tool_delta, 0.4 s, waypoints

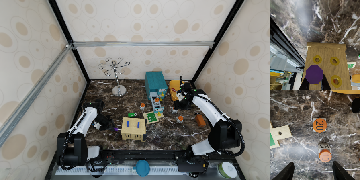R 336 735 438, -3 98 19, 100 2 4, 64. L -147 763 299, 51 85 -13, 10 10 99, 17. Camera 883, 0 76 65, 100 -1 0

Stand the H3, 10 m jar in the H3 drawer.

R473526509503505496501 L501500500500500500483
